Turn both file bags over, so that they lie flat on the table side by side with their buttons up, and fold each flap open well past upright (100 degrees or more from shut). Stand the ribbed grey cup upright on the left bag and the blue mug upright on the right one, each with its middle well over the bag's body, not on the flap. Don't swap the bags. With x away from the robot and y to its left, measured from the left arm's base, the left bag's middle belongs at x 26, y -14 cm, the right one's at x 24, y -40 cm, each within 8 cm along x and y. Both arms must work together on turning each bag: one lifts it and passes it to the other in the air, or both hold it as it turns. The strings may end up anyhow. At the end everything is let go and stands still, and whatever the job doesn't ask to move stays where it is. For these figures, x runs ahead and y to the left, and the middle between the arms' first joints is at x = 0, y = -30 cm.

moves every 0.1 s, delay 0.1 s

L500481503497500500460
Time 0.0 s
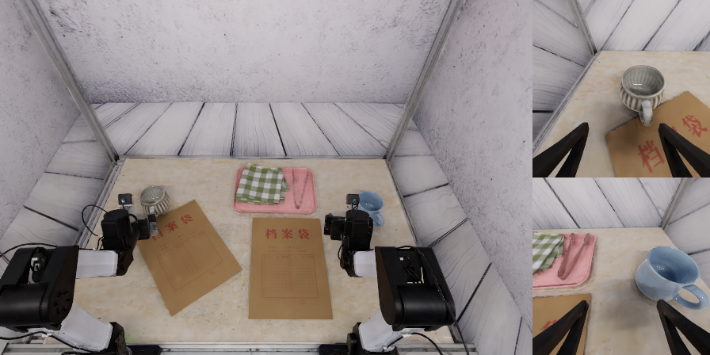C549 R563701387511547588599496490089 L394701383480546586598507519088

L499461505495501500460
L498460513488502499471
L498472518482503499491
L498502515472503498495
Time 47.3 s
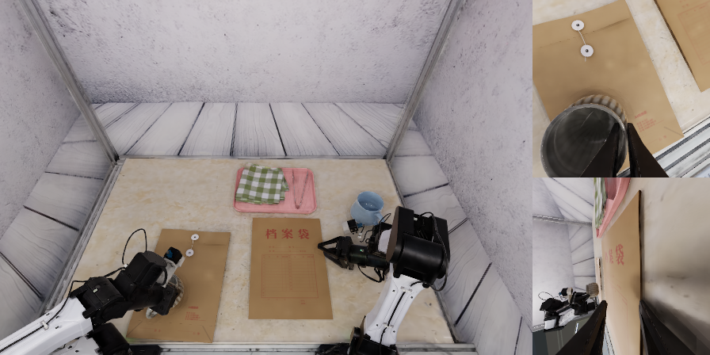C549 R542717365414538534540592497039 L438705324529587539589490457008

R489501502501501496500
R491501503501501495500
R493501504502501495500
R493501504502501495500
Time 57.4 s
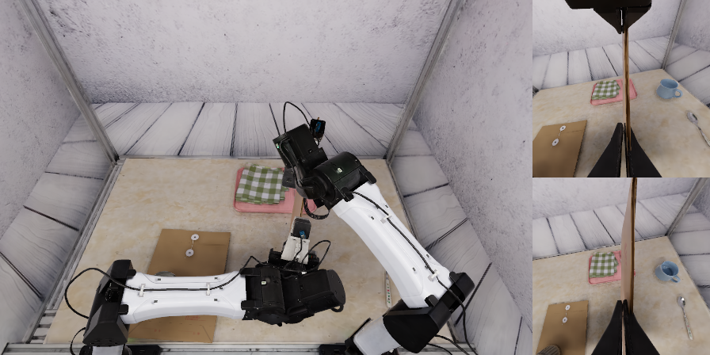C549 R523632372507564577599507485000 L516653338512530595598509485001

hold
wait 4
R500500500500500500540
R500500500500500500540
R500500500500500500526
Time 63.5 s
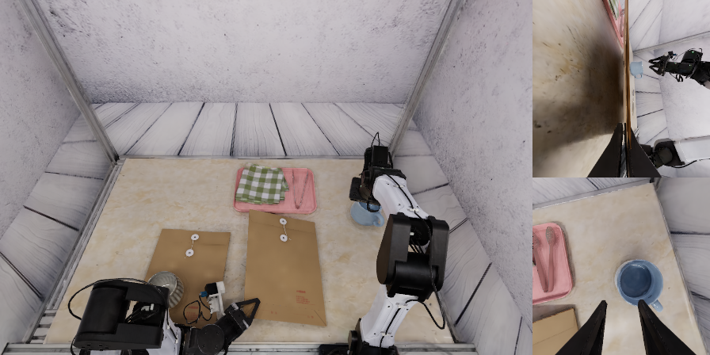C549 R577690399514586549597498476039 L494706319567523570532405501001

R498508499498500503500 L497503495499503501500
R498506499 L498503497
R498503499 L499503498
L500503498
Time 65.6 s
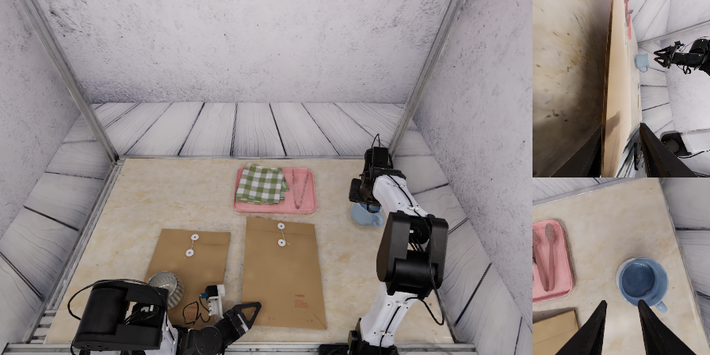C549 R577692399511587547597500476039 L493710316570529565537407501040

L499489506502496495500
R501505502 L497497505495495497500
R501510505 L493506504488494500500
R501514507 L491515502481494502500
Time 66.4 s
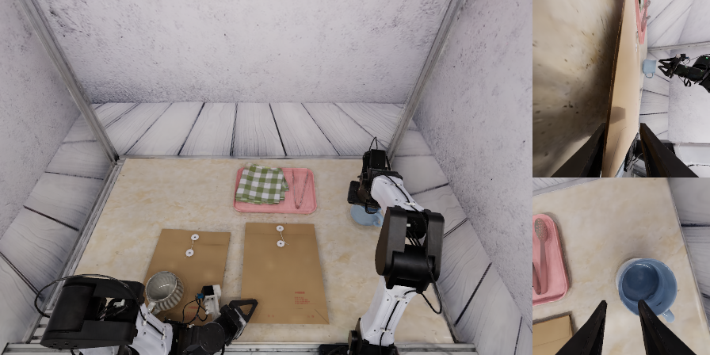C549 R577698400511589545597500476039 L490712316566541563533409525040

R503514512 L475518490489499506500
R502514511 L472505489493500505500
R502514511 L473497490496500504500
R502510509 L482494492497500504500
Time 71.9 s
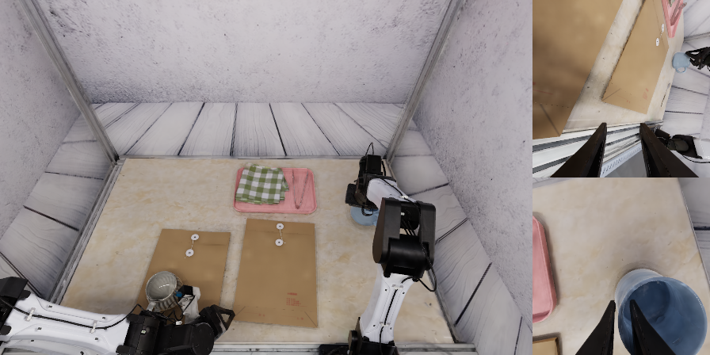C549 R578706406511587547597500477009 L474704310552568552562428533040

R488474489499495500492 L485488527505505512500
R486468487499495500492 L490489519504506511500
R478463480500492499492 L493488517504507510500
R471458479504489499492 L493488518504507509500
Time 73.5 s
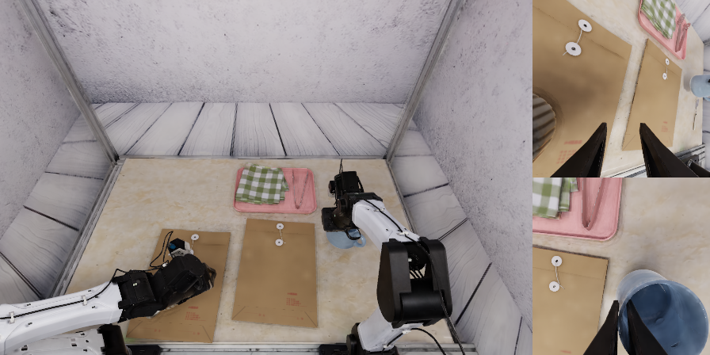C549 R549699376494592539599502512009 L459699334532576556585451518040

R466475485511486500492 L494491524504504507500
R473474492511489500492 L498490519504503505500
R473475491510489501492 L499490519504504505500
R473477489510489501492 L498491520505504505500
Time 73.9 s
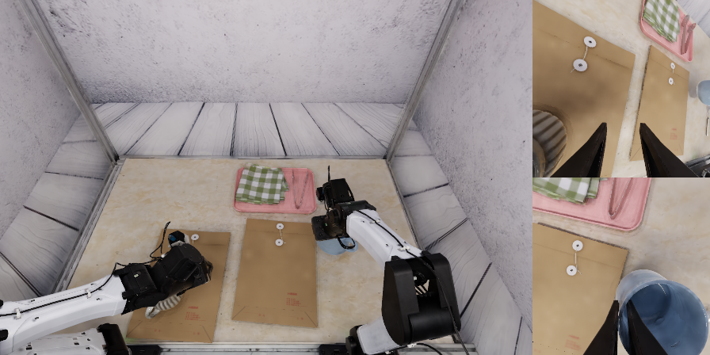C549 R541698369489591539597502523009 L456699339527578557589457515040

R467478482509487501491 L495491526505504506500
R473478489509490501492 L498490521505503504500
R474477490509490501492 L500489522506504503500
R472479488509490502492 L500489524506504504500
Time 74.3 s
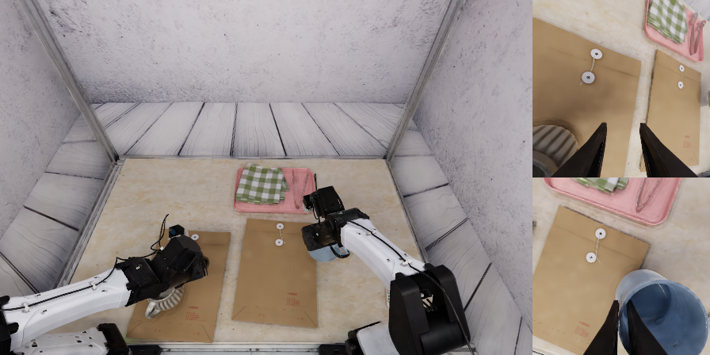C549 R532697362484591538594502535009 L452700343522579557593465512040

R466480481509488502492 L497489529507504505500
R473480487509492503492 L501488524506503503500
R475479489509493503492 L501489524507504503500
R473480488509493503492 L500489526507504503500
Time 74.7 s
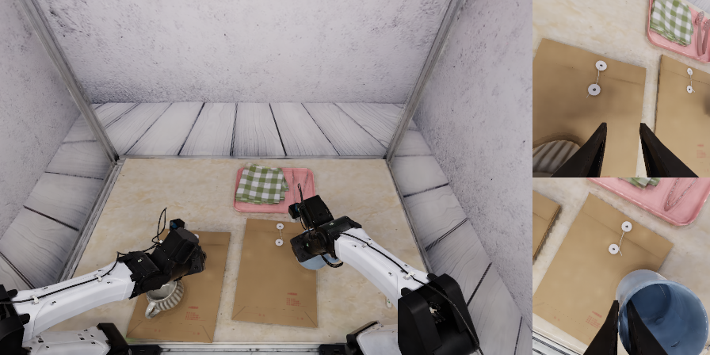C549 R524697354479591536588502547009 L449701349518579559595471509040

R467480483508490503492 L497491530507504505500
R473480489508493503491 L500489525507503503500
R474481489508494504492 L501489527507504503500
R472483487508493504492 L499490529508504504500
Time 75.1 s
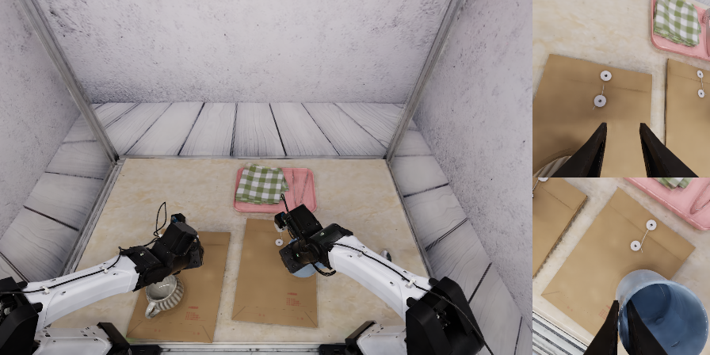C549 R516697347476591533583501556009 L446702353514579560597477506040

R469483484508492504492 L496492533508503505500
R465488482508491505492 L495494536509504507500
R467492484508492505492 L494494539510504508500
R473492491508494505492 L496492535510504506500
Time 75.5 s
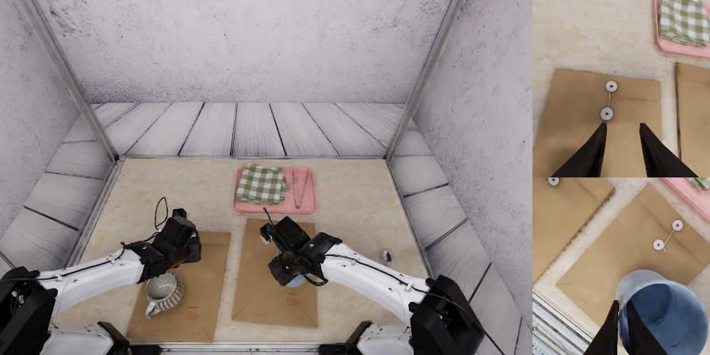C549 R507699336473592529574501567009 L442705361509579561599487502040

R475495498508496506492 L495492535510503506500
R477497504509498507492 L495492535510503506500
R478502504509498507492 L494493536510502506500
R481498506508499507492 L496491530509502504500
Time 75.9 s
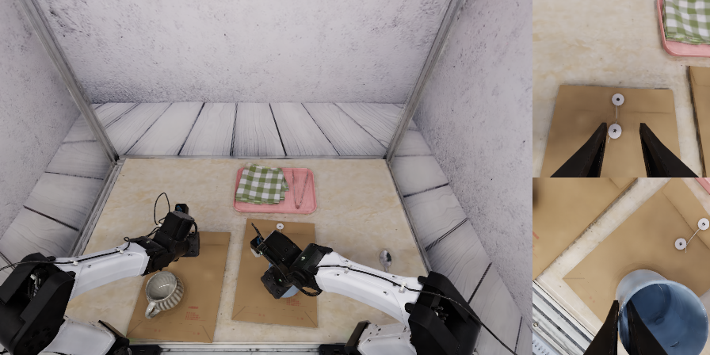C549 R503703332471592527571501571009 L440707366506578563600493498040

R483492510509501507491 L498492525509501503500
R484491511508501507492 L500493522509500502500
R486493510507501506492 L500496520508500501500
R487494509506500506492 L499498518506499501500
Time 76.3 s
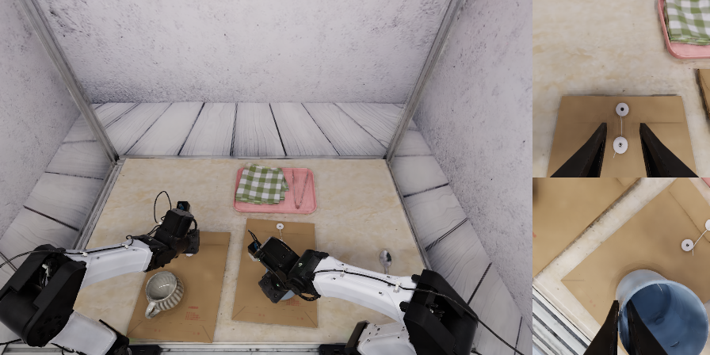C549 R502705332471591530570499571009 L439709371505575565600498495040

R488495508505500506492 L498498516506499500500
R488496507505500506492 L498500514505498501500
R489497506504500505492 L498501514505498501500
R489497506504500505492 L497501512505498500500
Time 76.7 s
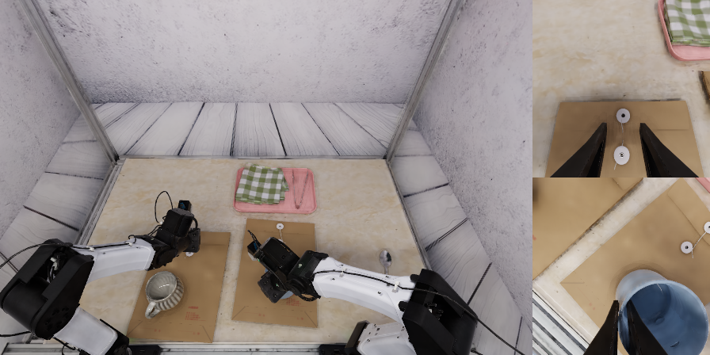C549 R501705332470590531570499571009 L439710373505574567600499494040

R489497506504500505492 L497498510504498500500
R489497506504500505492 L497496509504498500500
R489497506504500505492 L498496508504498500500
R489497506504500505492 L498496508504498499500
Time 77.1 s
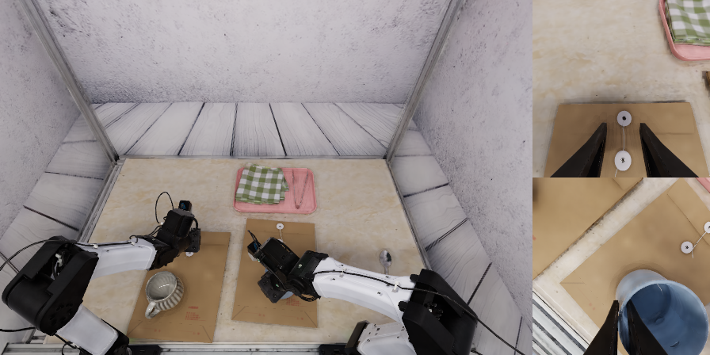C549 R501705332470590531570499571009 L438711373504574567600500494040

R489497506504500505492 L498496507503498499500
R489497506504500505492 L498498506502498500500
R489497506504500505492 L499499503
R489497506504500505492 L500499502
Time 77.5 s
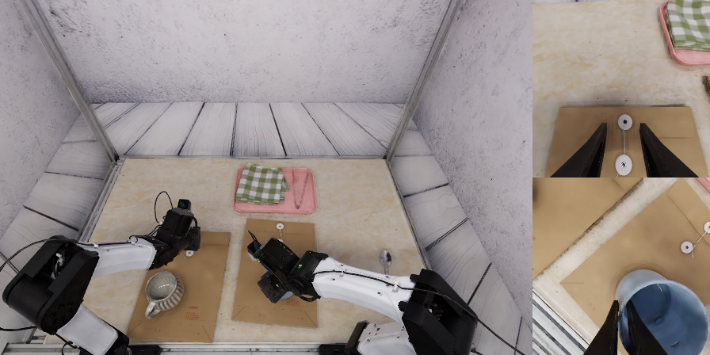C549 R501705332470590531570499571009 L438711375503573569600500495040

R489497506504500505492 L501497502
R489497506504500505492 L501497502
R489497506504500505492 L501498501
R489497506504500505492 L502498501
R489497506504500505492 L501498501
R489497506504500505492 L501498501
R489497506504500505492 L501498501
R489497506504500505492 L501498501
R489497506504500505492 L501498501
R489497506504500505492 L501498501
R489497506503500505492
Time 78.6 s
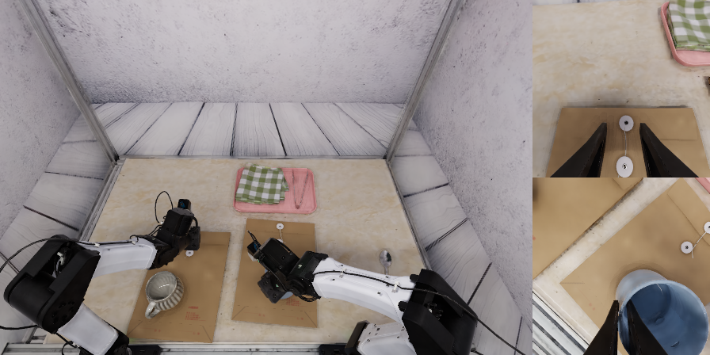C549 R501705332470590531570499571009 L438710375503572569600500496040

R489497506504500505492
R489497506504500505492
R489496506503500505492
R489496506503500505532
R489496506504500505532
R490496505503500505523
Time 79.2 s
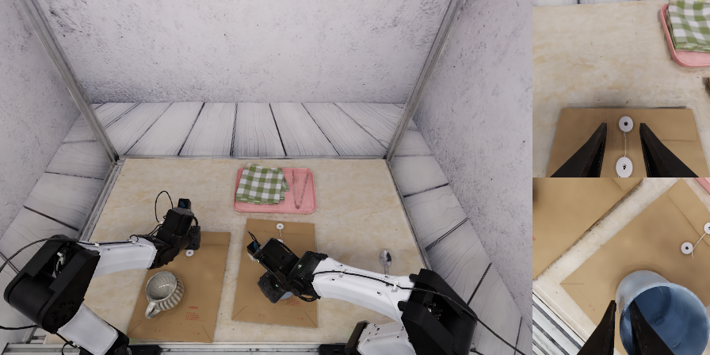C549 R501705332469590532570499571028 L438710375503572569600500496040

R492495504503500504500
R494494503502500503500
R496496501
R501484496
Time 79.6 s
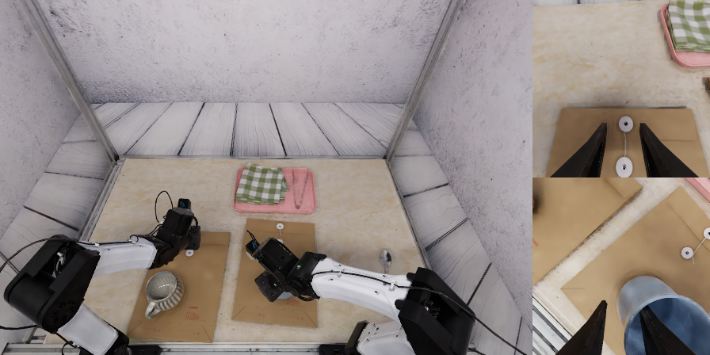C549 R499705333467589533570499571039 L438710375503572569600500496040

R506472491
R509458495502501502500
R510449501502504501500
R512461517502510500500
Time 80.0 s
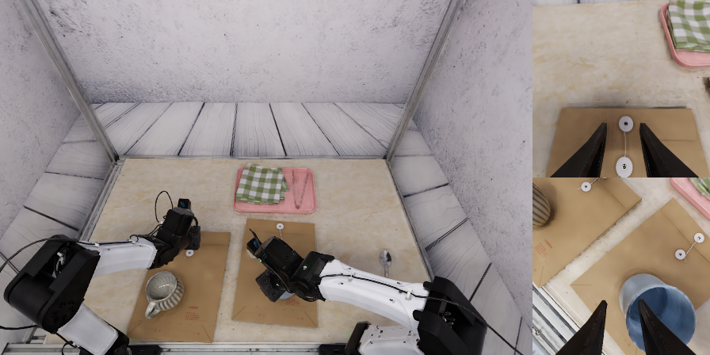C549 R499695332463586536570501571039 L438710375503572569600500496040

R517477530502516498500
R519492527501516496500
R517499532502517497500
R514498537503518499500
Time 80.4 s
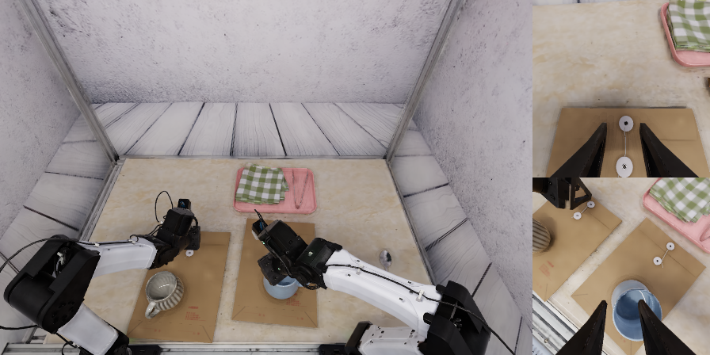C549 R502690340468585543579499561039 L438710375503572569600500496040

R511496533504516500500
R509495539506517501500
R507496543508518502500
R506496539507516502500
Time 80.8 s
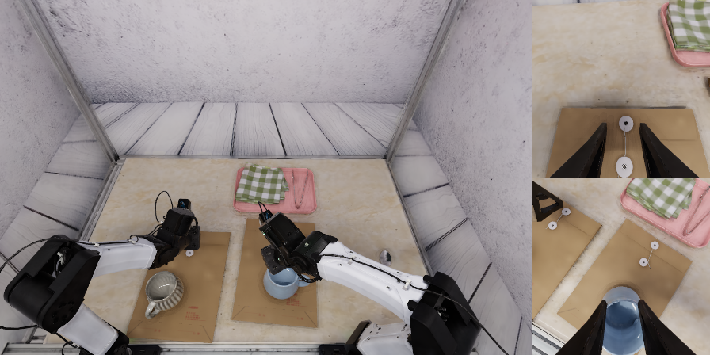C549 R505692350476584549588497548039 L438710375503572569600500496040

R508498542507518502500
R508499544508519503500
R507498540508517503500
R508503542508518503500
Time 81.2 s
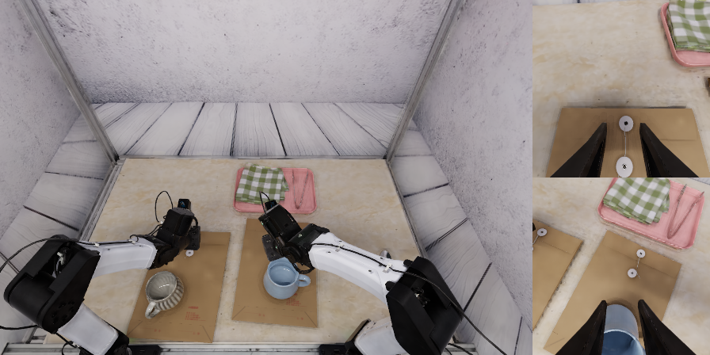C549 R507695360483582555594496534039 L438710375503572569600500496040

R508504544509518503500
R507504542508517503500
R508507542508518503500
R507506542509518503500
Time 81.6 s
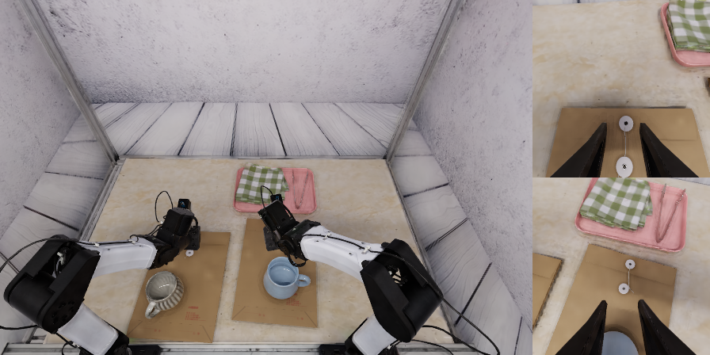C549 R509700371492579561598496518039 L438710375503572569600500496040

R508508542509517503500
R507503531508513502500
R507503525507511501500
R505503521506509501500
